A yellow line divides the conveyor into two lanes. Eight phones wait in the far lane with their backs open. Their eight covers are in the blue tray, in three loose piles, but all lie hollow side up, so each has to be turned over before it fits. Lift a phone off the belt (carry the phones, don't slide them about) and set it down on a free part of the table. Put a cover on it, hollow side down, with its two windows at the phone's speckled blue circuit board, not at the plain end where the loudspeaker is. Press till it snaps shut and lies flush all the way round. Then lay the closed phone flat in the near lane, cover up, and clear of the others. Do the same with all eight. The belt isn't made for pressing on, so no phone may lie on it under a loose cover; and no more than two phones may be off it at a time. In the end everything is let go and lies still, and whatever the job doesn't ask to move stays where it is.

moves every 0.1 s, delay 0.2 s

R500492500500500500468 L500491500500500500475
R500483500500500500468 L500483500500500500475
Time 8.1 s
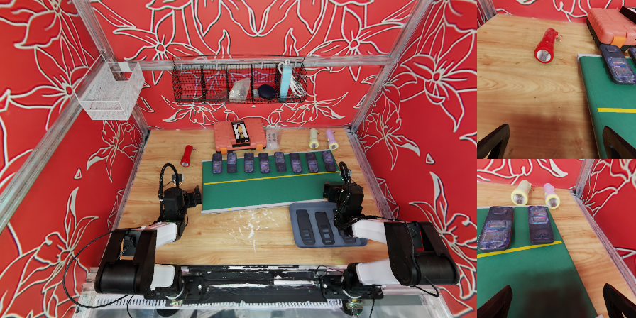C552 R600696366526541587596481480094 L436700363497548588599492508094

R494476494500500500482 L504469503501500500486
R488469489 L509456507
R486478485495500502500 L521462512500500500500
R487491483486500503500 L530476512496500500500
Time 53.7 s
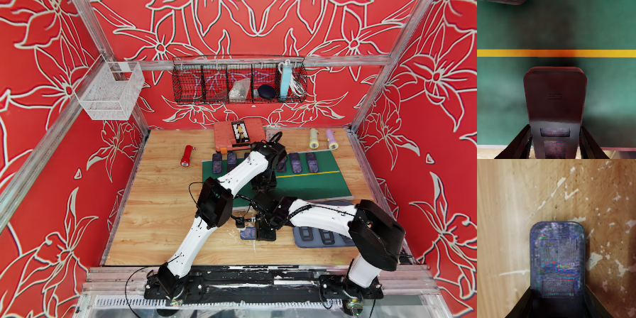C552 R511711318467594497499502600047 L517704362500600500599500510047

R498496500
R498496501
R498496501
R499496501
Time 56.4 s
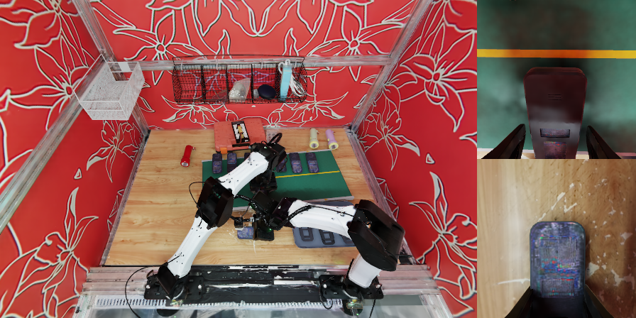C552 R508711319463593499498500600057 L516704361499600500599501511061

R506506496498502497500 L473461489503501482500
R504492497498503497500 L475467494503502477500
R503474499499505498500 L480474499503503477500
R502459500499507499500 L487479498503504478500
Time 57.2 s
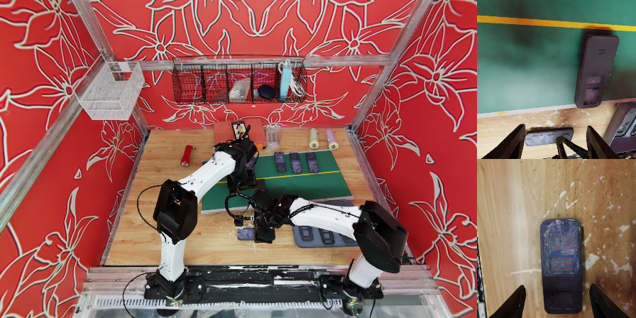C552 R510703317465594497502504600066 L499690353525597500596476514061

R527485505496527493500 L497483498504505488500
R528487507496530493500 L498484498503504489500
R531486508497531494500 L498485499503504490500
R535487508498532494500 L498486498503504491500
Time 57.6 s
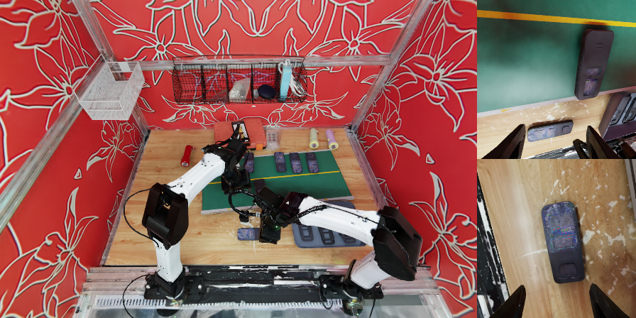C552 R516700316470595498521509597066 L496688351533594500593467513061

R538491506497532494500 L497487498503504491500
R542495505496532493500 L497486498503503491500
R542496504496531492500 L497485498504503491500
R541496504497531492500 L497485498504503491500
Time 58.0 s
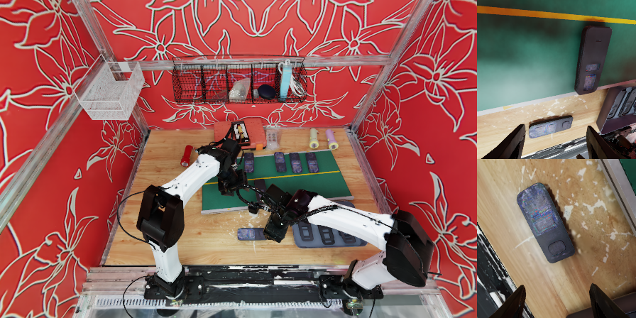C552 R523697317474596502544511589066 L494688351538593499592463512061

R541495503497531492500 L500486499504503493500
R542496503497531492500 L502488501504503494500
R542495503497531492500 L504490502504503495500
R542496502497531492500 L503490501503503496500
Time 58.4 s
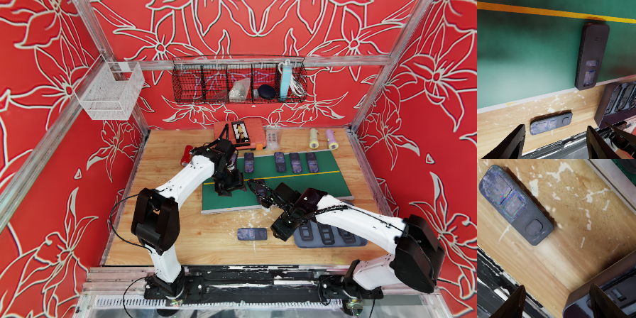C552 R533697317480598502568512573066 L492687350542591499590459512061

R539497502497530492500 L503491501503503496500
R537497501496530492500 L502491501503503496500
R533498501496530491500 L502491501503502497500
R531499500496530491500 L501492501503501498500
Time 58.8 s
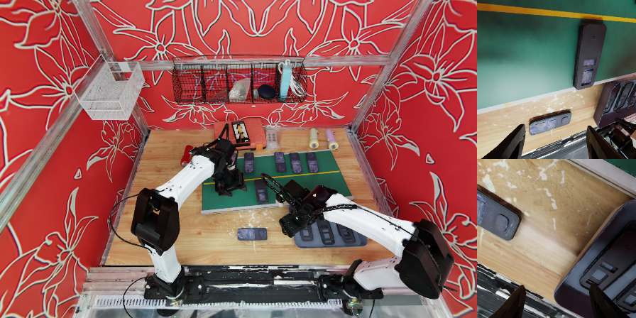C552 R543697319487599502587511548066 L493686350543590499590457511061

R531501500498524492500 L501495501
R532503500499518493500
R530505500500514494500
R527505500500511495500
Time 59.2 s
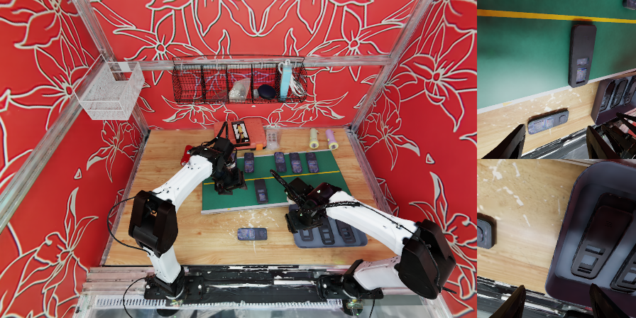C552 R550698319492600499596508526066 L493684350545589501589455509061

R521504501501510495500
R517505502502509495500
R514504503502508496500
R513504503502508496500
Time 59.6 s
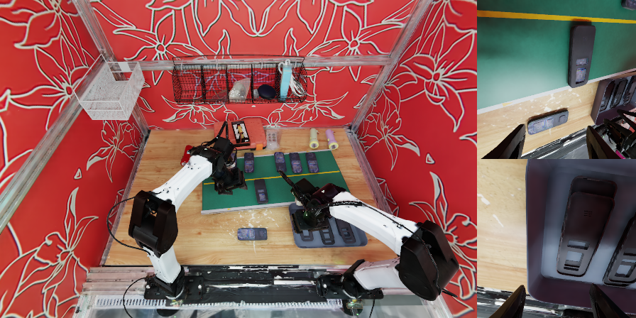C552 R555701318494600497598506517066 L493684350545589501589455508061

R513504504502508496500
R513505503502508496500
R513506503502508495500
R514507503502508495500
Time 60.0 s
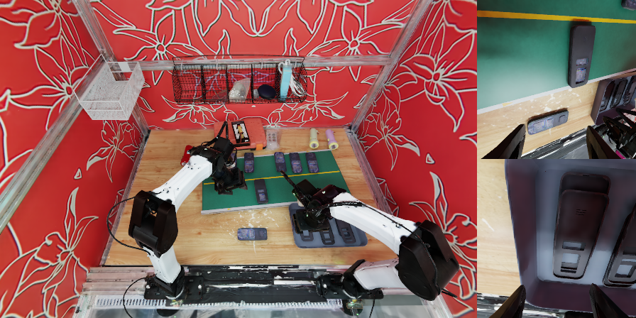C552 R556703318494600497599506512066 L493684350545589501589455508061

R512504503502506496500
R511502503501505496500
R509500503502503496500
R509500503501503496500
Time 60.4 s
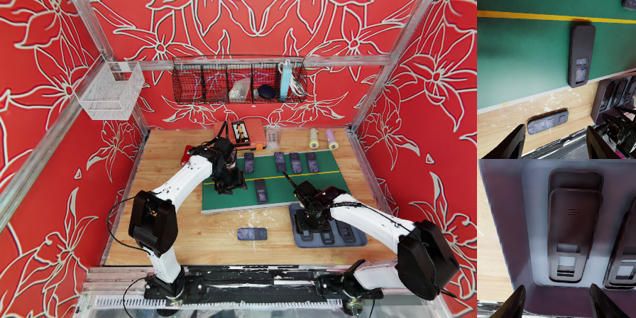C552 R557704318495600497600505508066 L493684350545589501589455508061

R509500503501503496500
R509500502501503496500
R508499502501502496500
R506499500501501497500
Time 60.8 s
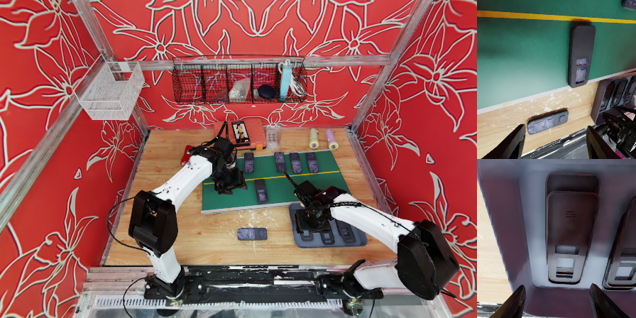C552 R558705319496600498600504506066 L493684350545589501589455508061

R504499499
R503499499
hold
hold
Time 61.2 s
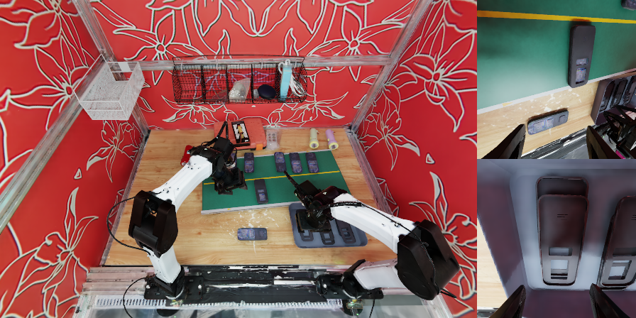C552 R559705319498600499600502506066 L493684350545589501589455508061

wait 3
R499504500
R499508500500501501500
R499511501
R498511502
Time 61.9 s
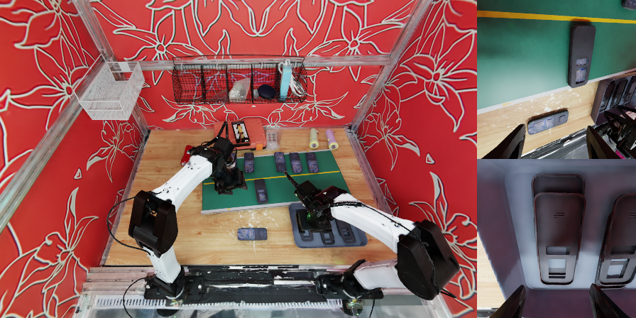C552 R560705318499600498600501505066 L493684350545589501589455508061

R497511504502501501500
R497512504
R497512504501502501500
R497512504
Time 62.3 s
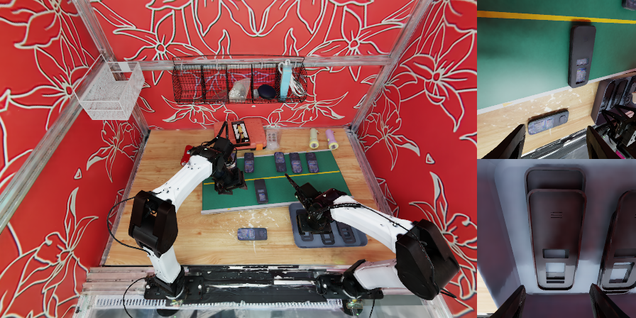C552 R560708318499600499600501505066 L493684350545589501589455508061

R497512503
R498512503
R498509503
R498507503
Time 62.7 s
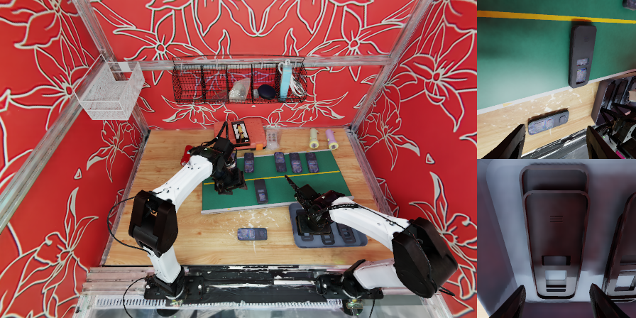C552 R560710318498600499600502504066 L493684350545589501589455509061

R498505503
R498504502
R498504501
R499504501
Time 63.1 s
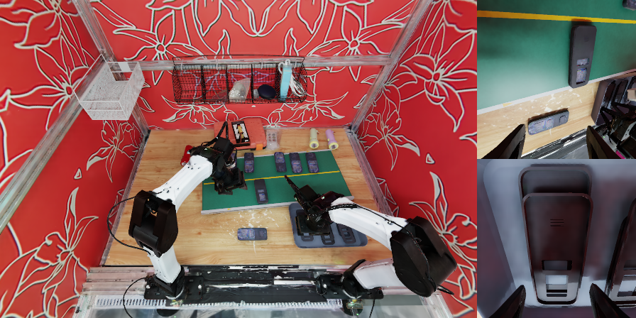C552 R560711319498600500600502503066 L493684350545589501589455509061

R499504501
R499502501
hold
hold
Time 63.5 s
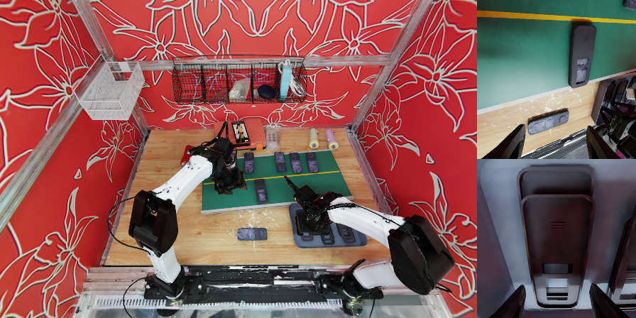C552 R560712319498600499600502503066 L493684350545589501589455509061

hold
hold
R500500499500501500460
R500500499500501500460
R500500499500500500460
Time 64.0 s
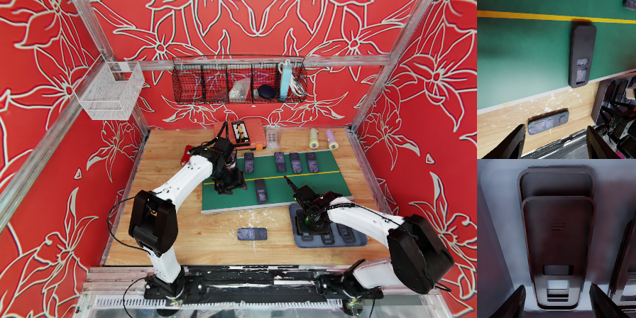C552 R560712319498600500600502503050 L493684350545589501589455509061

R500500500500500500460
R500500500500500500460
R500500500500500500460
hold
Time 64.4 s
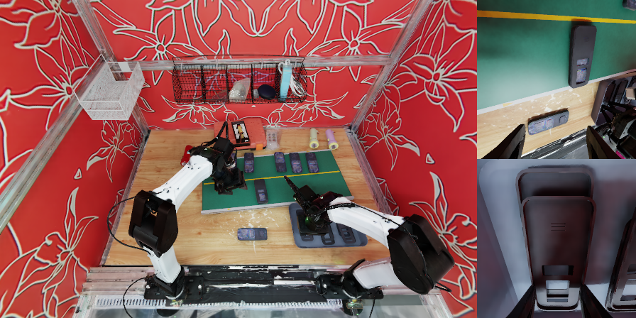C552 R560712319498600500600502502046 L493684350545589501589455509061

hold
R500492500
R500484500
R499477500500500504490
R498472501501500508490
R497470502502499516490
R495470501501498522490
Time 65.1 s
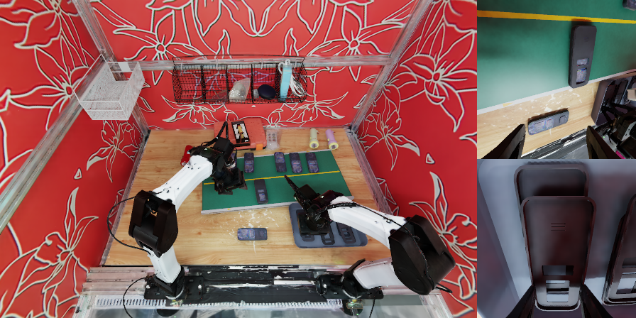C552 R560709319497600499600503501046 L493684350545589501589455509061

R491469501500497526490
R487468500500495528490
R478468501501494529490
R471466505502494531490
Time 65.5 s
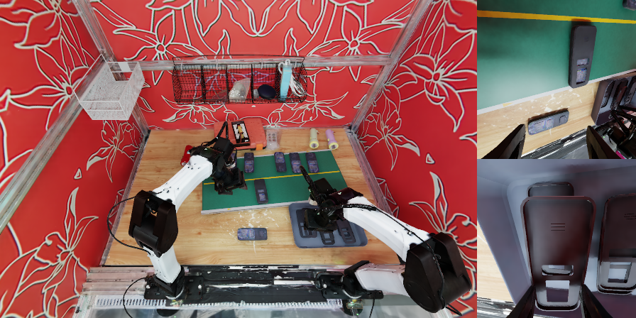C552 R561702320477597500597523497046 L493684350545589501589455509061

R466468508503494532490 L503499499500500494516
R466471510503495533490 L505499497500501488516
R463473513504495533490 L509498495500501480509
R461474515505495533490 L511493493501502475500
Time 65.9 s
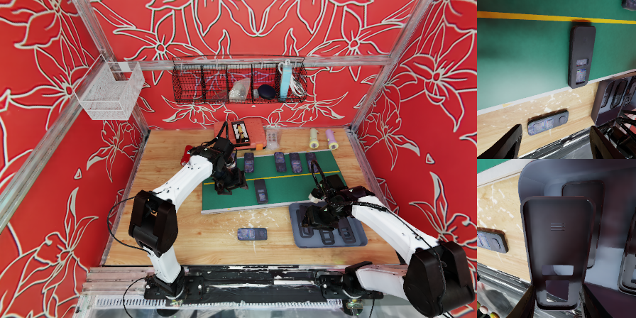C552 R556697320453588498588547496046 L494685350547588500588453509076

R457476516504496533490 L515483494504502470500
R456476517504496533490 L519476496506503467500
R456476517503497534490 L520475497507503466500
R456475517503498534490 L520476497506503466500
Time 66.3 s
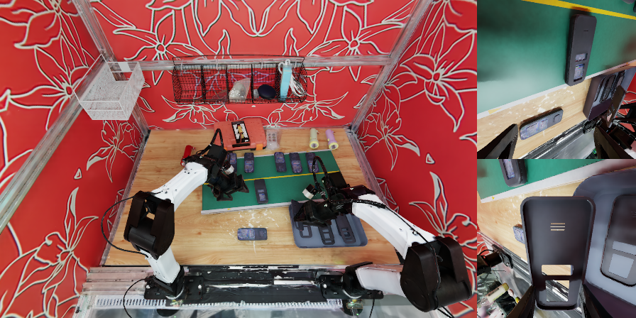C552 R546692325431573498573569498046 L495688347564577498577437512076

R455473517504498534490 L519476497506503466500
R455471517504497534490 L519474497506503465500
R457470518504497533490 L518472498507503465500
R460470518505497532490 L517470498508503464500
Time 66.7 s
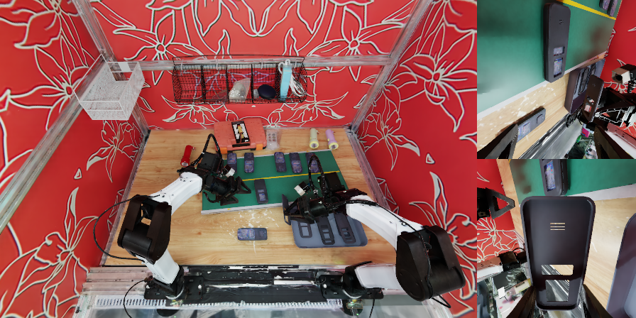C552 R535690329415552499552585496046 L499689346582557499557419512076

R465469515506497529490 L516468499509503464500
R469468514507497527490 L515467499510503464500
R474468512508497523490 L514466500510504467500
R477469510508496521490 L514469500510504469500
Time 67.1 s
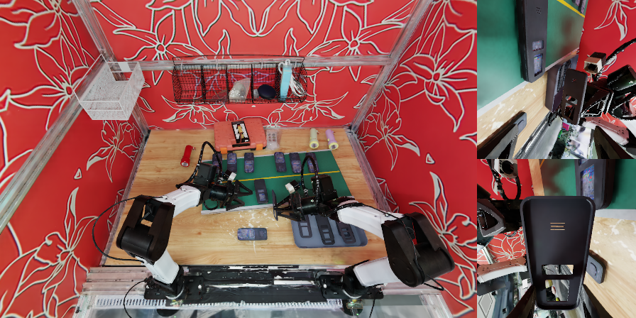C552 R526689333405531500531595493046 L503688344595532501531406513076

R480471507508496518490 L515472497509504476500
R483473505508496516490 L517473494510504481500
R486476503508496514490 L517473492510504486500
R487477502508496513490 L514474493510504490500
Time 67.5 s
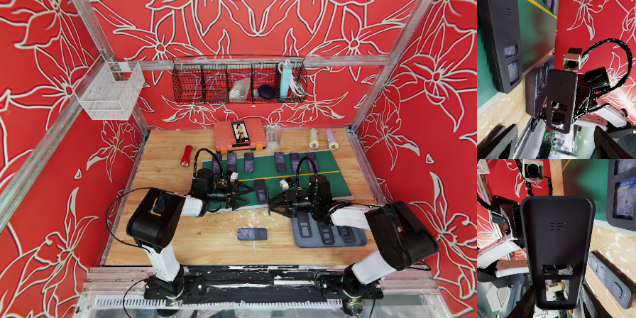C552 R521686336401517502517598493046 L507686345599511503511401513076

R488479500508496512490 L510481495508502493500
R488480499508496511490 L509488497506501495500
R489481499508496510490 L509493498504501496500
R489482499508497510490 L510493499504501496500
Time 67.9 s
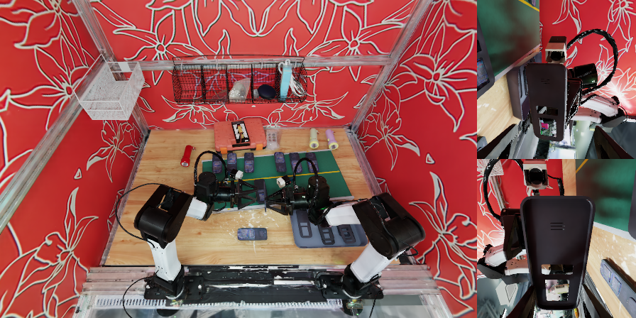C552 R518683338400508502508599493046 L511682344600504501504400507076

R492484498507497508490 L510492500505500496500
R494484498507497506490 L510490501505500496500
R496485498508498505490 L507489502506500496500
R496487498508498504490 L505490502506499496500
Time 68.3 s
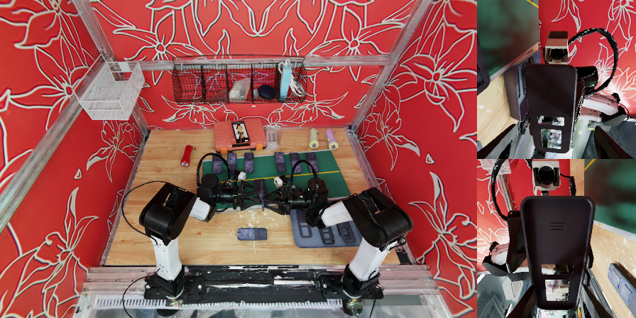C552 R516682338400503501503600493046 L513683343600503500503400509076

R496489498507498504490 L503491502505499497500
R497491498506498503490 L502492501505500497500
R497492498505498502490 L502492500505500498500
R498494499504498501490 L502493500505500498500
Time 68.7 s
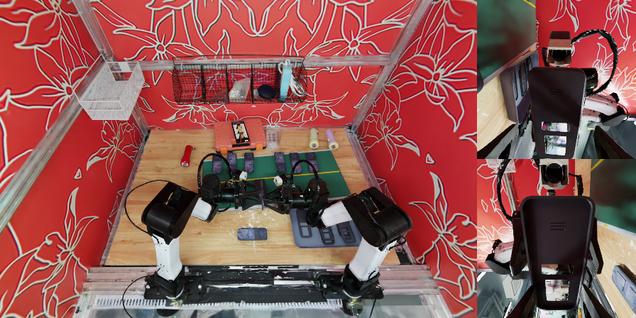C552 R515681338400501501501600496046 L514682344600501500501400508076

R498496499503499501490 L502493500504500498500
R499496500 L501494500504500499500
R500497500 L500496501
L500498501
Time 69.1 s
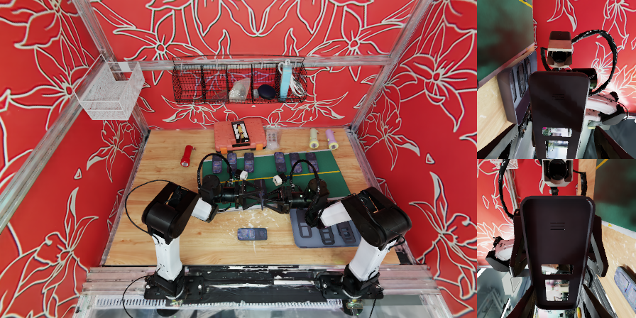C552 R515680338400500499500600498046 L515681343600500500500400506076

hold
hold
hold
hold
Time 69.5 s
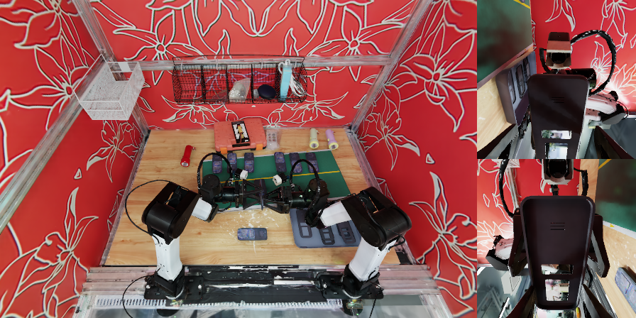C552 R515679338400500499500600500046 L515680344600500500500400504076

L500499500500500500460
L500499500499500500460
L500499500499500500460
L500499500499500500460
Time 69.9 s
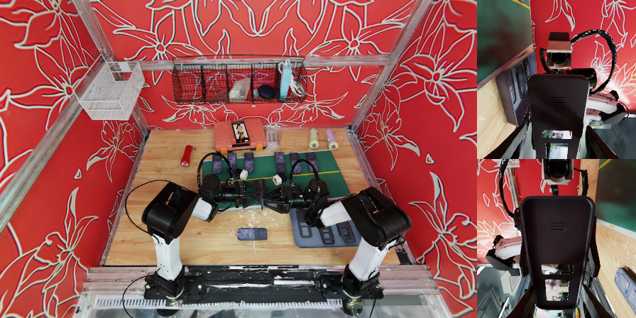C552 R515679338400500499500600500046 L515680344600500500500400503047

L500499500499500500460
L500500499499500500460
R500499500500500500525
R500499500500500500525 L500499500
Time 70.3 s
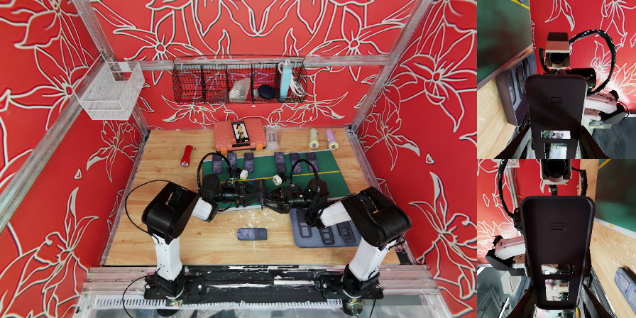C552 R515679338400500499500600500046 L515680344600500500500400503047

R500499500500500500522 L500499500
L500499499
hold
hold
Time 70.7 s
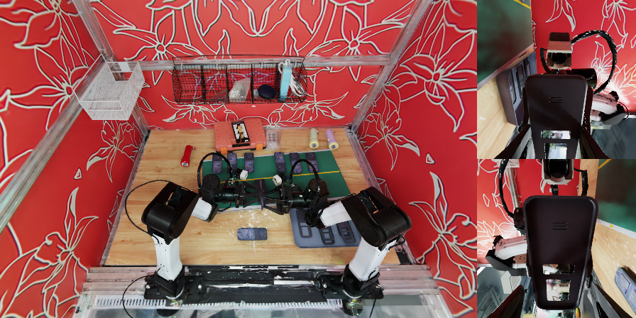C552 R515679338400500499500600500069 L515681344600500500500400504047

R508501500 L492500498
R516501500 L484501496
R525503497500499499500 L483504492503503502490
R532506495500499498500 L485507488506506505490
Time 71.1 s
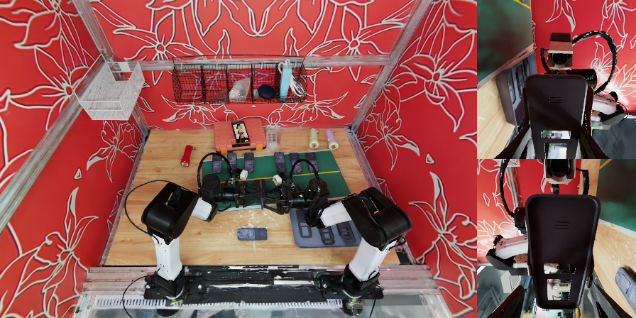C552 R516679338400499499499600501069 L514680344600500500500400505047

R527509491502495492500 L491509486511511509490
R520510489504491486500 L494512485513515513490
R516511488505488481500 L495515487514517516490
R518517488505488478500 L494518486514518517490
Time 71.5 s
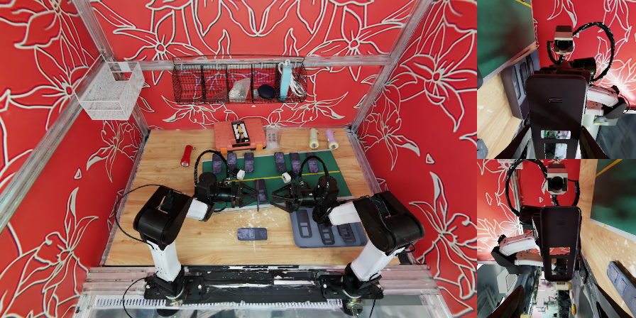C552 R524677339400503498503600507069 L511680342600506495506400495047

R525527484502487474500 L492525480512520519490
R532528478503486470500 L490528474512521520490
R538523475505484468500 L490526470513522521490
R543523472507483466500 L490527469514522522490
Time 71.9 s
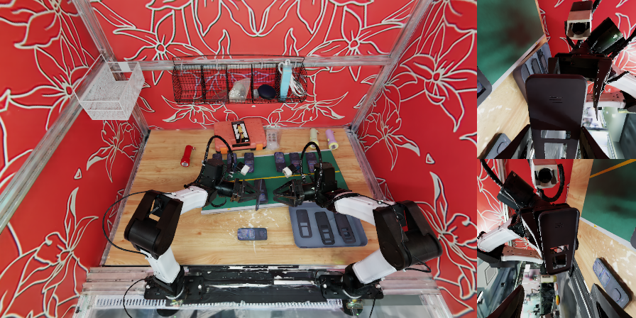C552 R526677341402517493515597517069 L511680342596522486518405477047

R547525468506481464500 L490532467512522523490
R549526465505480463500 L489534466510522523490
R549526463503480464500 L488533469509520522490
R545524464501481467500 L489529474510519521490
